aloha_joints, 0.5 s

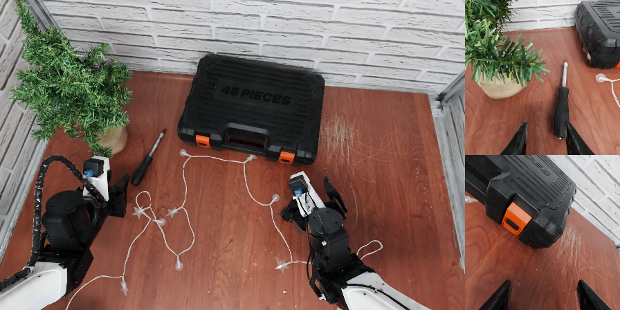R joints 30 97 32 38 25 -23, 392 -165 77, 91 2 -42, 27 -80 53, 68. L joints 3 82 19 37 5 4, 364 306 79, 89 -4 -45, -6 -100 -2, 39. Camera 150 3 757, 41 5 -91, 11 -99 0
[0.052, 1.434, 0.326, 0.643, 0.079, 0.064, 0.42, 0.526, 1.695, 0.552, 0.668, 0.441, -0.409, 0.71]

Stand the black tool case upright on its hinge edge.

[-0.007, 1.341, 0.336, 0.513, 0.285, 0.157, 0.10, 0.698, 1.874, 0.809, 0.581, 0.582, -0.804, 0.54]
